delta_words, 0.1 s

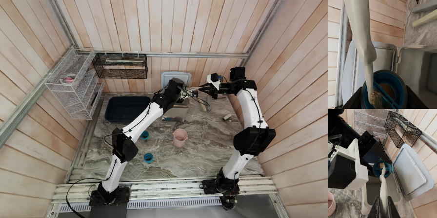R 223 506 549, -90 31 31, 21 -30 93, 9. L 116 555 583, 39 42 82, 12 86 -50, 56. Camera 865, 2 79 62, 100 -3 0

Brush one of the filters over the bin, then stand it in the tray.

R right 0 close 9 L left 1 up 4 near 1 tipaway 0 close 41
